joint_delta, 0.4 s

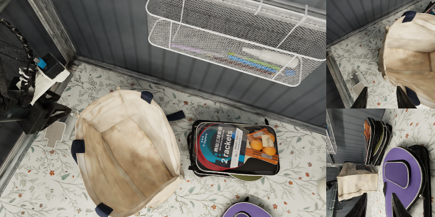R joints -60 79 38 -54 -71 -20, 230 -385 147, 81 49 -32, -14 -38 -92, 36. L joints 6 115 144 -88 19 30, 442 301 336, 51 -27 -82, -48 -88 -1, 39. Camera 322 24 779, 39 10 -92, 31 -95 3

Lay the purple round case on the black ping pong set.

done
